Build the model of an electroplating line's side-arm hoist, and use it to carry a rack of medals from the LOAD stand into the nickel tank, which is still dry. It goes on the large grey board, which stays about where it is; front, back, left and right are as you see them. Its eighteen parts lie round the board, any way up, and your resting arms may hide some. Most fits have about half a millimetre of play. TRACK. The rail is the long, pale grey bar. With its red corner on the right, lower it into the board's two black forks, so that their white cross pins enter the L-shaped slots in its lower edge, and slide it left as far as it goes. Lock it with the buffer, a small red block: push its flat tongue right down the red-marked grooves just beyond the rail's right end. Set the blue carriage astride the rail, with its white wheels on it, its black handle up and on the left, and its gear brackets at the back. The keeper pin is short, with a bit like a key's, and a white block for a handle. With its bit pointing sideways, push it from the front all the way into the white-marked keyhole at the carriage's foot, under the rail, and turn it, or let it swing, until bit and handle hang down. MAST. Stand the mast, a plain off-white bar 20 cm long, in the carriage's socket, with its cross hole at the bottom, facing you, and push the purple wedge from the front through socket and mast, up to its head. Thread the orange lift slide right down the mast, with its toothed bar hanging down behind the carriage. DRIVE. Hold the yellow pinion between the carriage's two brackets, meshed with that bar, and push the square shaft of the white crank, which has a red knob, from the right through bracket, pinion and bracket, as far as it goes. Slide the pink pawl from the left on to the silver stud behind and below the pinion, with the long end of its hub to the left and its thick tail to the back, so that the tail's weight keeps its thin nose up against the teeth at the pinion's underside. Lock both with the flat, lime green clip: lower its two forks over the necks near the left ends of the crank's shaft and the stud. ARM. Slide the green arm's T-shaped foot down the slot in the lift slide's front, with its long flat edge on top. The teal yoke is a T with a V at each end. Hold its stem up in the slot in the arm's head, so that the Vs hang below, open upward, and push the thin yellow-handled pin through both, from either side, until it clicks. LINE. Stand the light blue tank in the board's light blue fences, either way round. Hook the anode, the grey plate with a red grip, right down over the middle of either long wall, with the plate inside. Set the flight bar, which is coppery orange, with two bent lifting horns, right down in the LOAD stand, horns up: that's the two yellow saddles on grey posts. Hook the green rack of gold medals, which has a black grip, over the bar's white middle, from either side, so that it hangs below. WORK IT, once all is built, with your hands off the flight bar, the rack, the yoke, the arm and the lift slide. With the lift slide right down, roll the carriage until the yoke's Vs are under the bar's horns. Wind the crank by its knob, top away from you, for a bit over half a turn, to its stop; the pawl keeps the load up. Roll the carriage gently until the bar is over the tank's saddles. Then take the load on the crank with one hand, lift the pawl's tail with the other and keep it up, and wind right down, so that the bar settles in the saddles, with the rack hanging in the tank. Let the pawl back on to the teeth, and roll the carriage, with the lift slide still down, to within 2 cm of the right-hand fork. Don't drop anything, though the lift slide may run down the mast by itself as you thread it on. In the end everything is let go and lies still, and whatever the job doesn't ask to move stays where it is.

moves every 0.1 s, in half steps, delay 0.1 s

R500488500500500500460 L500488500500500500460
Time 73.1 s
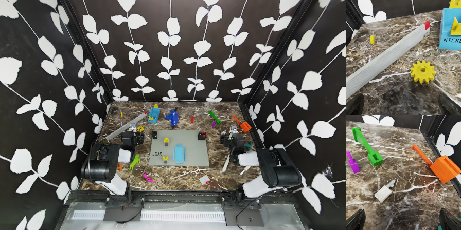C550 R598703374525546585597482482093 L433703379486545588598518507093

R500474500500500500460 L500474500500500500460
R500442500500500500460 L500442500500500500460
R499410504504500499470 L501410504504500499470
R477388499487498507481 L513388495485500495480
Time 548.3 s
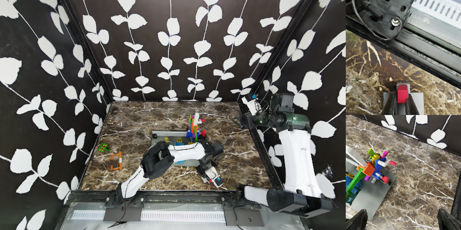C550 R583636360467569564590502544087 L551704304530586459413507451011

R496494493501500504474 L507310580502462451490
R493486485499500506474 L494322585497456449490
R473484479497502515486 L477342583491454451490
R456480475495506524500 L466356581487452452490
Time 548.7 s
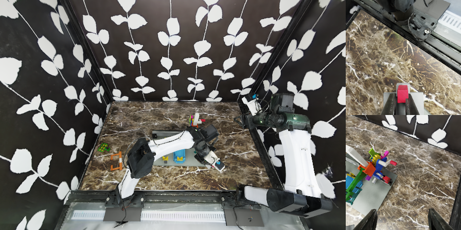C550 R583635359466569564590504544062 L550680317554579470427525436011

R428488469491508535500 L456366579485452450490
R406492463487510544500 L450368580485452448490
R393502462482512551500 L440378574485454448490
R392506466479514556500 L436380571484454446490
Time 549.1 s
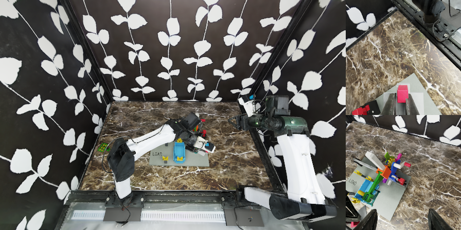C550 R571634354456567560588519543062 L540667331572567482453529417011

R395508467475516556500 L435396559487460448490
R397506469474516559500 L437406550487464452490
R403504468473516555500 L446416536493472457490
R407502469473516553500 L453422529495478460490
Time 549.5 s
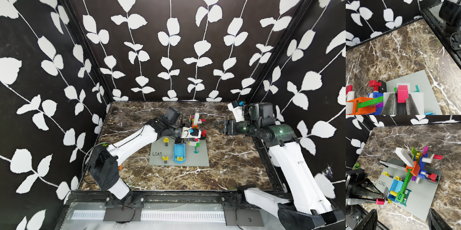C550 R554638347441562552581547535062 L528659341585553496480526406011

R416500473476514548500 L467430517499484465490
R427500477478514542500 L474436514503488469490
R440502486483514534500 L487440507507494476490
R448502495486514530500 L495446503510498479490
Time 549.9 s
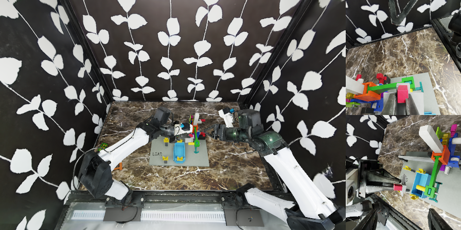C550 R540641340430557544570568524062 L521656344590544503493522403011

R460500506492514522500 L500448502511500483490
R470498513497512515500 L500452500511502485490
R483494516504510509500 L498452500511502485490
R491494516505508505500 L498454500511502485490
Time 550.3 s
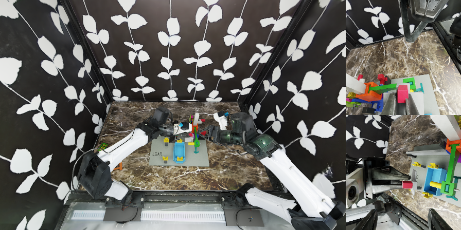C550 R533642338426553541563575517062 L521655344591542503494521402011

R497500515505508503500 L498458500512500487490
R499500513504506501500 L500470500509500492490
R498502511506506501500 L500488500
R498502511506504501500
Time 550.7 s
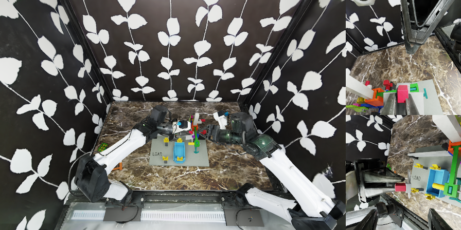C550 R532642339426552543562576516062 L521649344593536505495527404011

R500502508504504501500 L500506502
R501496506 L500506502
R500494502 L500506502
L500506502
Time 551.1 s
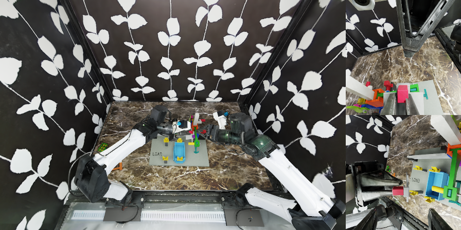C550 R532642340426551545563576516062 L521649344593536505495527404011

L500506502
L500506502
L500506502
L500504502
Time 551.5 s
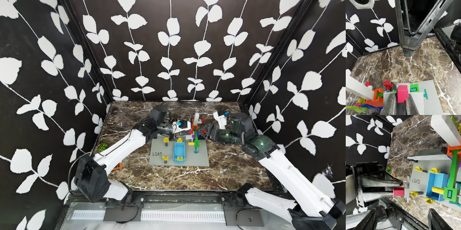C550 R532642340427550546562576516062 L521649344593536505495527404011

L500504502
L500504502
L500504502
hold
R491506504500500498500
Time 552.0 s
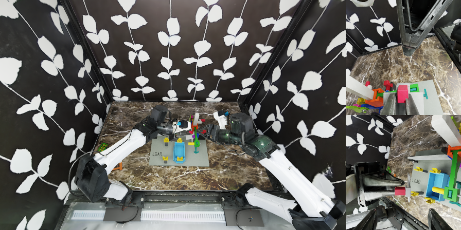C550 R532642340426550546562576517062 L521649344593536505495527404011

R481510508502500498500
R473516516
R471522525
R475520528
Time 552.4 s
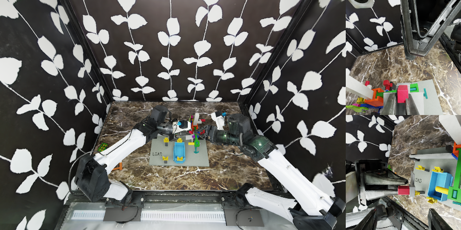C550 R529643340426550544562576518062 L521650344593537505495526404011

R479514527
R483508524
R486506519
R487510517
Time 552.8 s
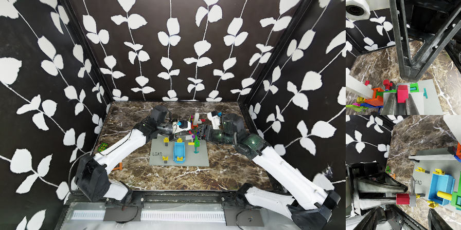C550 R526645342426551544563576518062 L521650344593537505495526404011

R487510517
R485512517
R483514518
R489512515
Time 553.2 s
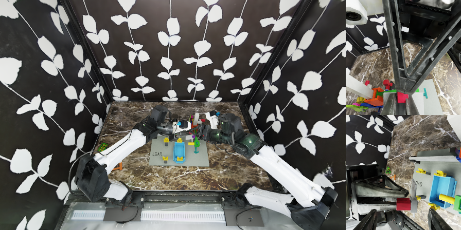C550 R524646343426550545563576518062 L521650344593537505495526404011

R493508514
R496504511
R496504511
R498506511
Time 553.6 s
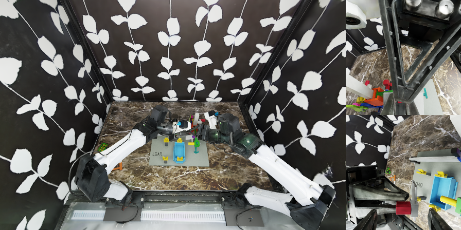C550 R524647344426550545562576518062 L521650344593537505495526404011

R496506509
R498504509
R499502506
hold
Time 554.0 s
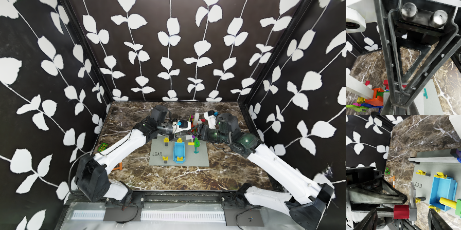C550 R523648345427551545563576517062 L521650344593537505495526404011

hold
hold
R500498500500500500460
R500498500500500500460
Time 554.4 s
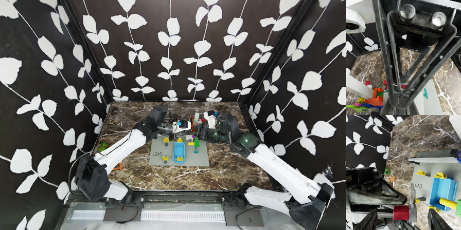C550 R523648345427551545563576517052 L521650344593537505495526404011

R502498500500500500460
R500496500500500502472
R500496500500500502473
R498496498500500502473
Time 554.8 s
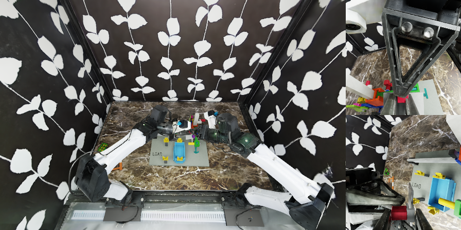C550 R524648345427551546564575517028 L521649344593537505495526404011

R498496498
hold
R500496500
R500496500
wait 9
L500502500500500500514
L500502498500500500510
L500502498500500500508
R501504496 L500502500
R501508496
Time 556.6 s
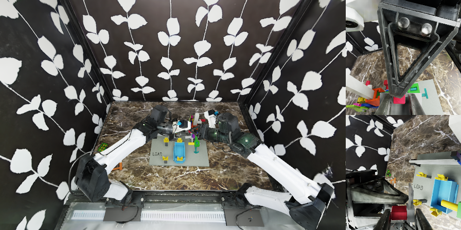C550 R523647346427549547562576517028 L521649344593537505495526404021

R501508496
R501508496 L492498500
R503506495 L485496499
R501508496 L481494498
R501508496 L476492495
R502508498 L471486490
R502508498 L466482485
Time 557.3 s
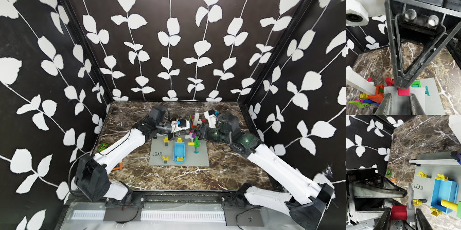C550 R523647346427549547562576517028 L519650346592537507497526404021

R502506498 L472482486
R500504498 L476484483500506498500
L478486484500506498500
L476484485500506498500
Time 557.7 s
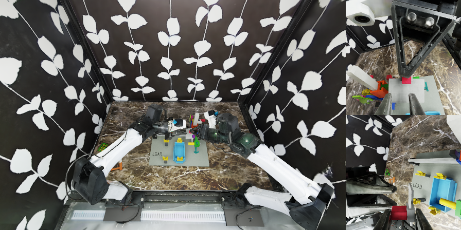C550 R523647345427550546563576517028 L516649346592538507497526404021

L476480485
L478478482500506498500
L478476484502506498500
L483476485502506498500
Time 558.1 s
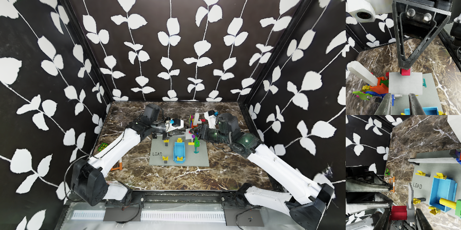C550 R523647345427550546563576517028 L513649345592538506496525403021

L487476486503504495500
L493478485503504495500
L495478487501504496500
L495482487
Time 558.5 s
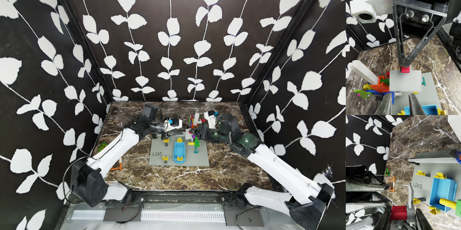C550 R523647345427550546563576517028 L511648345592538506496525403021

L496484489
L496484491
L497486495
L499492496
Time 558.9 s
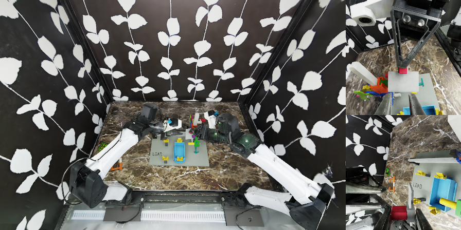C550 R523647345427550546563576517028 L511646344593537505495525403021

hold
hold
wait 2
R497502505499500496490 L491504496501498504500
R493504508497502495490 L480506492501496506500
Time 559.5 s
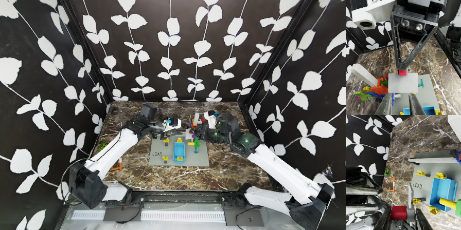C550 R523647345427551546563576517028 L511645343593537505495526403021

R485508514491504488490 L467520479501490512500
R476506520488504484490 L458536468500484518500
R470504523487508478490 L454564459498480527500
R470510523484510475490 L452584457495476532500
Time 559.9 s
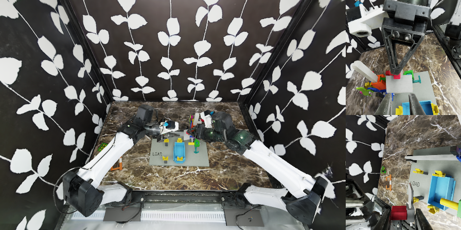C550 R520650346430557543568572514028 L506645339592539509497528404021

R478514519484510475490 L458586466493476532500
R481522516484512473490 L456590469495476534500
R485530514485512470490 L453592471495474534500
R482530512485512470490 L449594472497474533500
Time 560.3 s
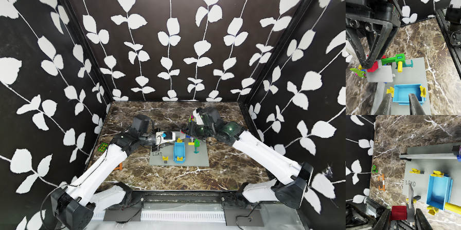C550 R514652349439568540577564509028 L499653332585550518503529404021

R482534510487512468490 L445594473497472533500
R484538510487512466490 L444594477499472533500
R485538507488512466490 L442594480497470533500
R489544506488512466490 L439596483499470535500
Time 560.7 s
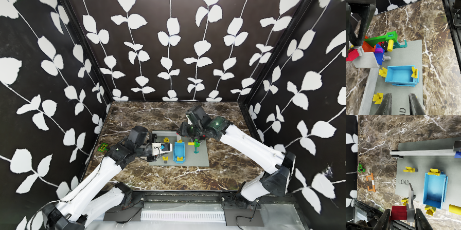C550 R508658350451579537586551505028 L492664326576560527508532406021

R493548504490512463490 L435596485499470535500
R494548501490512463490 L434594488501470533500
R494552499492510463490 L430594490503470532500
R498556498494508462490 L431594492505470532500
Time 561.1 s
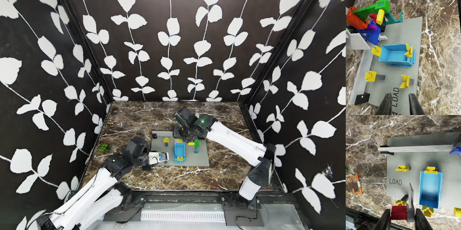C550 R503665350465587533593537502028 L483675322564568536513536408021

R502556498494508462490 L431592492505470532500
R503564497494508460490 L449568499501476524500
R505566497494508462490 L464544506500482518500
R509556496495508466490 L480526511498486511500
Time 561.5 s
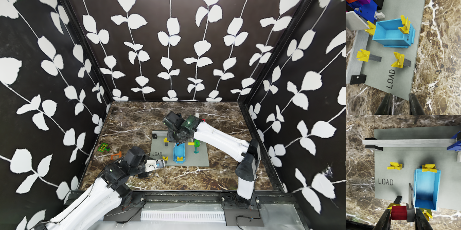C550 R500674349479593531598521501028 L476685319552573544517542411021

R516550497496508472490 L487522507498490509500
R516538501497508478490 L489520504497490507500
R516532501500508480490 L491520504497492507500
R515532501498506482490 L493518504497494505500
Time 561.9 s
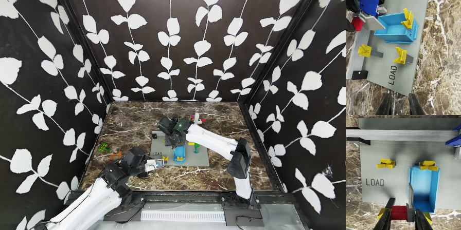C550 R500682348490595529599510501028 L474686320549574546519543411021

R513526501499506484490 L497514503
R515522501499506486490 L498506502
R515520501499506488490
R515522501497506488490
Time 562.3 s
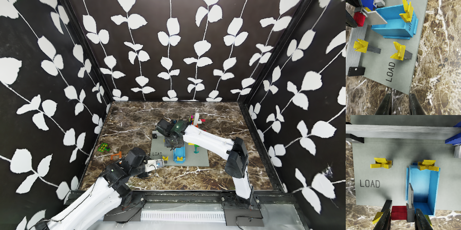C550 R500685348494596528600506501028 L473688320546576546520542411021

R516528499497506486490
R516534499497506484490
R516530499497506486490 L502498502
R516524499497506486490
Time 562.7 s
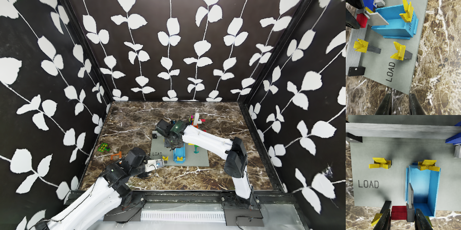C550 R500686347495596528600505501028 L473688320547576546520542411021

R518520500497506488490
R518518500497506488490
R516518501497506488490
R516518501497506488490
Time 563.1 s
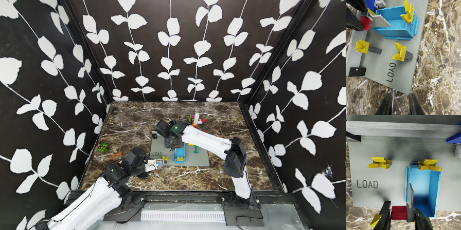C550 R500687347496596527600504501028 L473688320547575546520542411021

R516514499498506490490
R510504500499504494490
R506496501
R502496502
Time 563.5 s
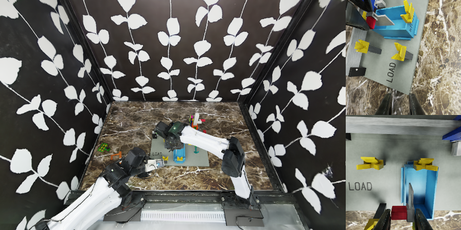C550 R502690347501596526600499499028 L473688320547575546520542411021

R498494502
R497496503
R497496503
hold
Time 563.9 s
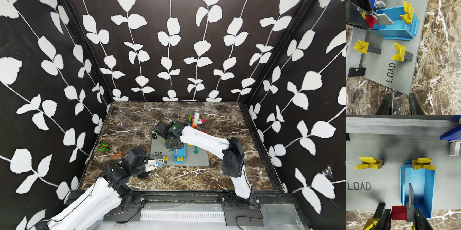C550 R502689347501596526600499498028 L474688320547575546520542411021

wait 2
R498506500
R496514501
R498520500
R498528500
R500536500
R500538498
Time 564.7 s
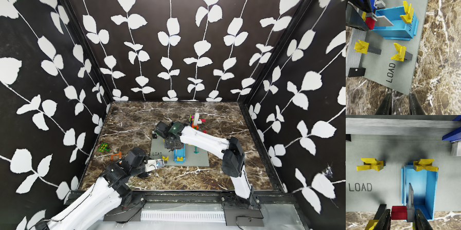C550 R502690347501596527600500498028 L474688320547575546520542411021

R496538499
R496536499
R496530499
R498530498
